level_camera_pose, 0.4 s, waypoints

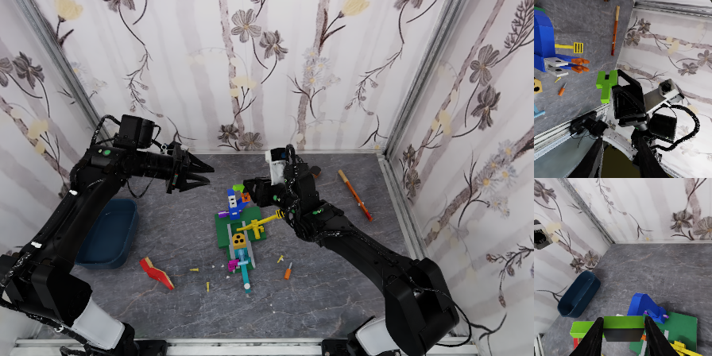R -41 627 500, -70 31 64, 69 51 51, 35. L -154 558 470, 87 46 17, 39 -86 31, 29. Camera 903, 0 77 64, 100 0 0
R490657375430531564569551551035 L462640367587546517539414531029

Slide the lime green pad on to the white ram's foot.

R485647375425518564563550560000 L462639367587546516539414531028
